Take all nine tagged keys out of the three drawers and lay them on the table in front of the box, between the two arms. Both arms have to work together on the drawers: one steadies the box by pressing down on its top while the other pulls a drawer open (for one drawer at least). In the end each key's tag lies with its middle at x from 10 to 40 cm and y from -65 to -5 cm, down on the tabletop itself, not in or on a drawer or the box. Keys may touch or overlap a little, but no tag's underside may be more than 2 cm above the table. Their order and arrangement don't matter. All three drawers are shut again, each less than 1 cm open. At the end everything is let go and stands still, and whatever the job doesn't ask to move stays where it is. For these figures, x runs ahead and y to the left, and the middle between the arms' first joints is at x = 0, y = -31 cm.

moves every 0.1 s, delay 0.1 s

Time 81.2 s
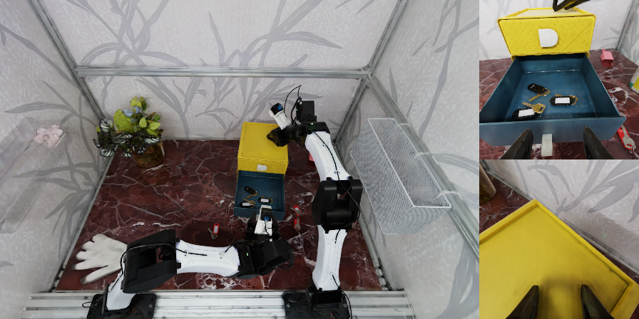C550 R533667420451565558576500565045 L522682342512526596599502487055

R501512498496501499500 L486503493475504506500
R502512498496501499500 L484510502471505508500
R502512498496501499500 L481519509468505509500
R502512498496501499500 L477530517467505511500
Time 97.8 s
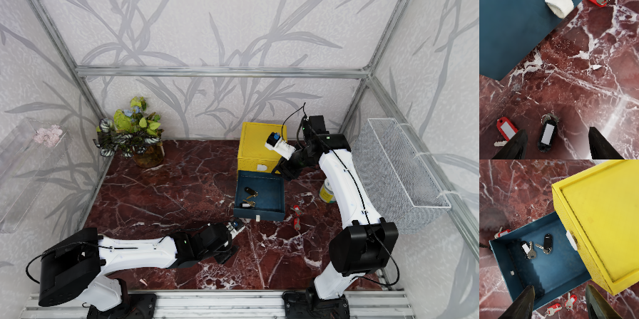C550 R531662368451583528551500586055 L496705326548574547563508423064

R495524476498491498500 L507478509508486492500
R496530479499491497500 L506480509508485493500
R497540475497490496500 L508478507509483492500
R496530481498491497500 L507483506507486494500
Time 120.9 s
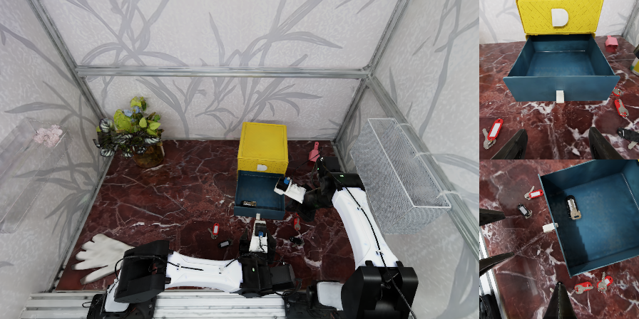C550 R540675340448584518538504592000 L516687328507534594600501492064

R522486469505504504500
R514484474506502504500
R513486474506501504500
R514489472505502503500
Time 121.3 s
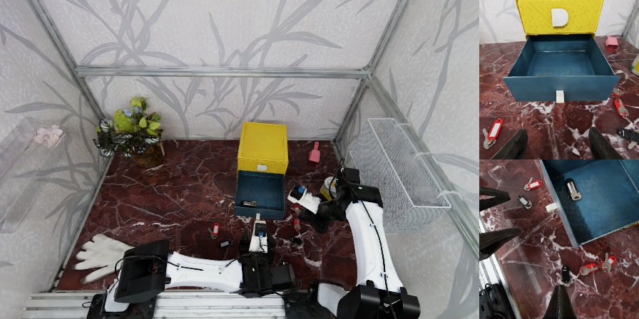C550 R549675332450583523545503589000 L516687328507534594600501492064

R520491468505504503500
R512490474505501503500
R504503481505500502500
R499517486505501501500
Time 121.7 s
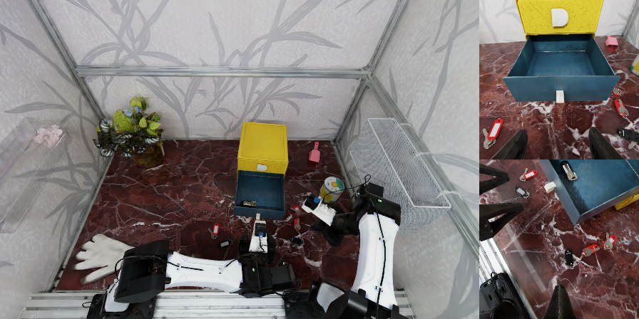C550 R557676324452584526553504585000 L516687328507534594600501492064

R501528488505504500500
R503515498508504499500
R503516506508504497500
R502521510508504496500
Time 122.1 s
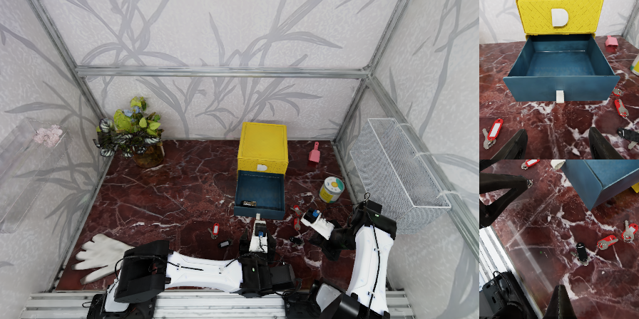C550 R557686319451584526556508582000 L516687328507534594600501492064

R501532509507506495500
R503522510507506495500
R504522514507506495500
R505524516507507495500
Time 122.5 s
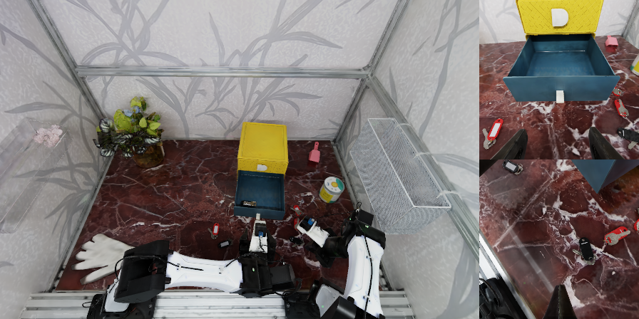C550 R557698318455585527561507579000 L516687328507534594600501492064

R503531513506508495500
R504522514507507495500
R506516518509506495500
R506512519509505495500
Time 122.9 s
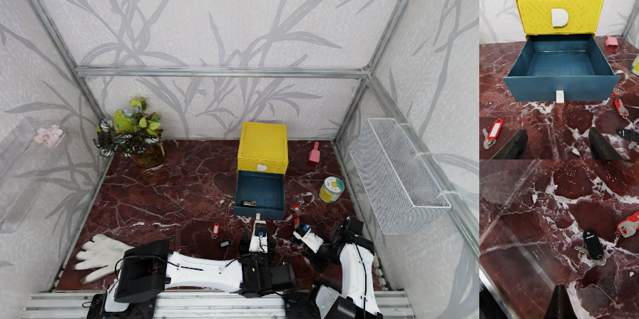C550 R557710316459587527566508574000 L516687328507534594600501492064

R505512517508504496500
R504509516507503497500
R504506517508503497500
R503502516508502497500
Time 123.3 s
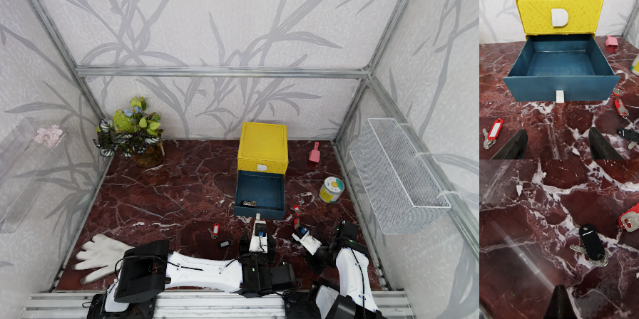C550 R557716317462588530569505572000 L516687328507534594600501492064

R502501515507501498500
R503500514507501499500
R502500514507500499500
R501501513506500499500
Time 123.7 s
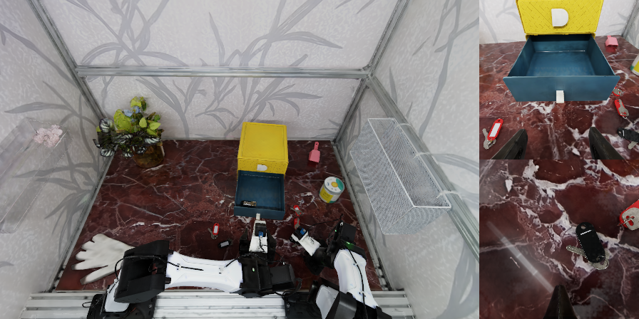C550 R557720317463588531570505571000 L516687328507534594600501492064

R502499513507500499500
R502496514507500499500
R502493513507499499500
R502491513507499499500
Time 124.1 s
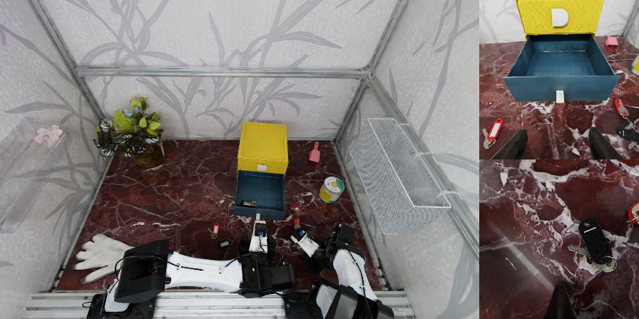C550 R557722317463588530571505571000 L516687328507534594600501492064

R501491513506499499500
R501491512506499499500
R501491512506499499500
R501492511506500499500
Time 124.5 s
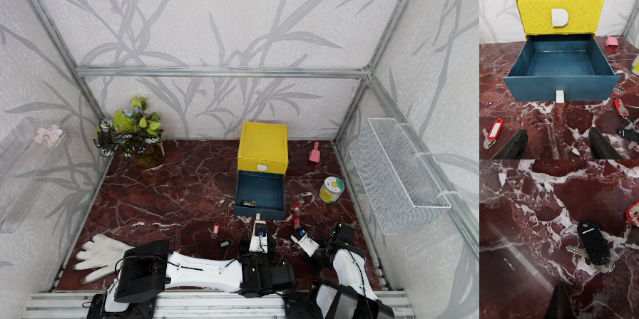C550 R558722318464588531570504571000 L516687328507534594600501492064

R501492510505500500500
R501493508504500500500
R500495506
R499497503
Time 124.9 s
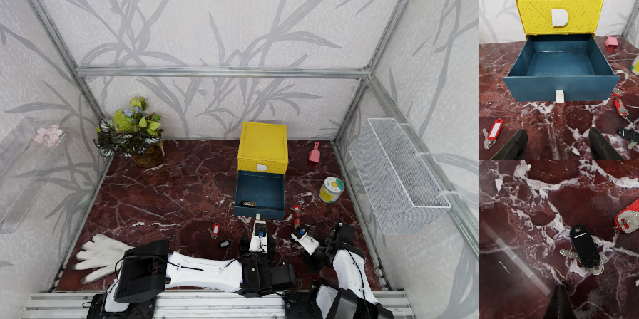C550 R558720320465587535570500571000 L516687328507534594600501492064

R498499501
hold
hold
hold
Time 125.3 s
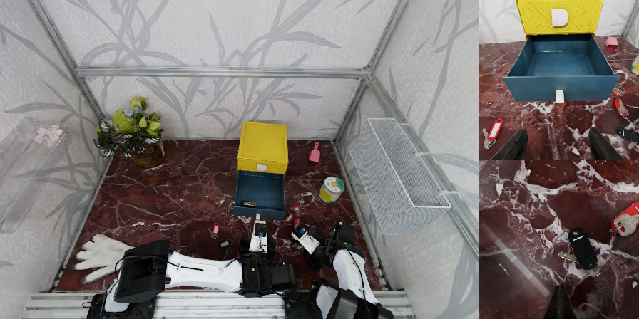C550 R558720320464586535570500571000 L516687328507534594600501492064

hold
R500498500500500500540
R500496500500500500540
R499475501500499500531
R497455501499497501509
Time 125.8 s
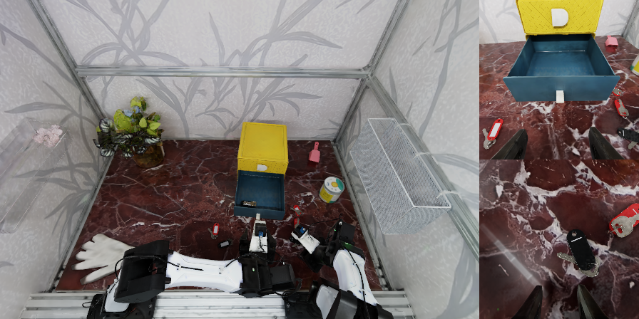C550 R558718321464586536570499571043 L516687328507534594600501492064

R494440503499494501505
R489439500496492502500
R483445496492490503500
R481449497491490503500
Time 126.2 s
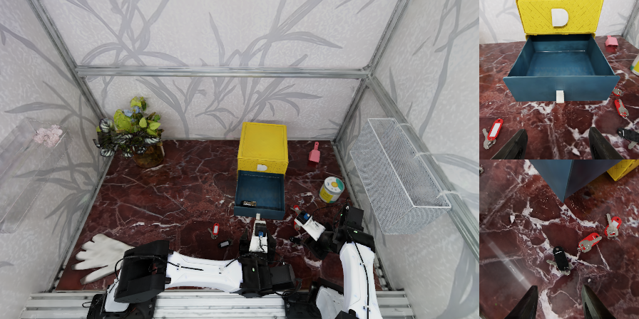C550 R557695328463584540564492576047 L516687328507534594600501492064

R477455506491489503500
R473462514491490503500
R472475520492492502500
R474486524493494501500
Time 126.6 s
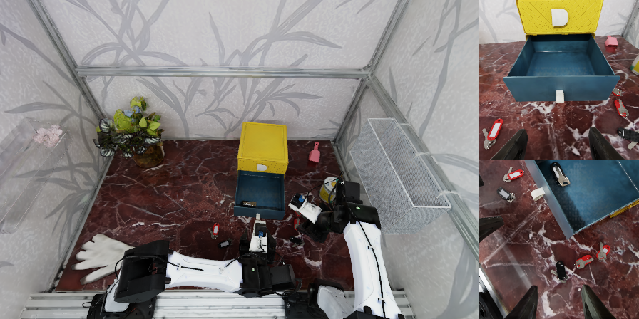C550 R548679334456584530552496585047 L516687328507534594600501492064

R479492524494497500500
R480495529496497499500
R481496533498498498500
R482497533499497497500
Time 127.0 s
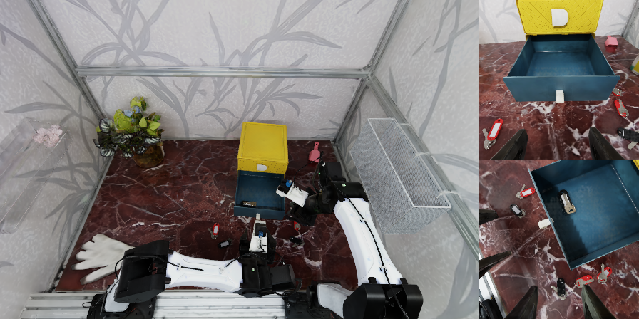C550 R539676342452584523545502589047 L516687328507534594600501492064

R490499526
R493501522500500497500
R495503519500500497500
R493503519
